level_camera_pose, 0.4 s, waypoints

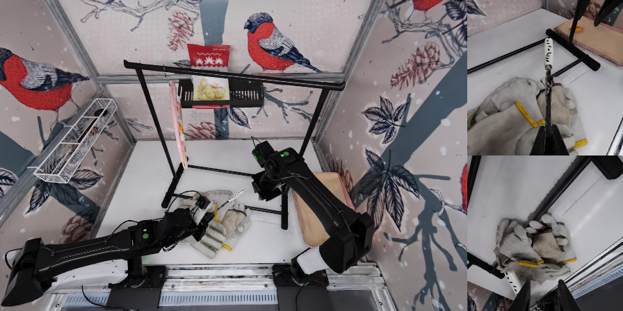R 93 659 365, -21 97 8, 47 18 -86, 29. L -89 690 294, 63 52 58, 68 -2 -73, 7. Camera 873, 0 76 65, 100 1 0
R523665341479597508547518414029 L478672323563552558568498427007

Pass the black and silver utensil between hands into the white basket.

R528666341479597511543519412030 L449657332549560564578504437000
